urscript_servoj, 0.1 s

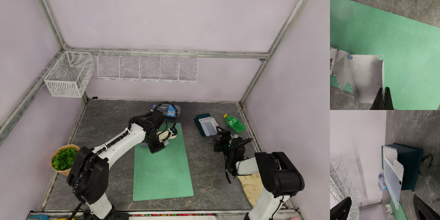R joints 8 109 35 59 -9 89, 454 -217 94, 93 27 -26, -25 -7 -97, 92. L joints -29 95 77 -54 9 33, 311 105 144, 18 -29 -94, -89 -45 -3, 1. Camera -95 85 881, 66 1 -75, 7 -100 6
servoj([0.1316, 1.9016, 0.6043, 1.0351, -0.1492, 1.5468]) # right
rq_move(2) # right
servoj([-0.4994, 1.6529, 1.3402, -0.9353, 0.1530, 0.5777]) # left
rq_move(253) # left

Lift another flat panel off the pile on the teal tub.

servoj([0.1346, 1.8994, 0.6027, 1.0245, -0.1415, 1.5439]) # right
rq_move(0) # right
servoj([-0.4776, 1.7372, 1.3576, -1.0645, 0.0574, 0.7524]) # left
rq_move(255) # left
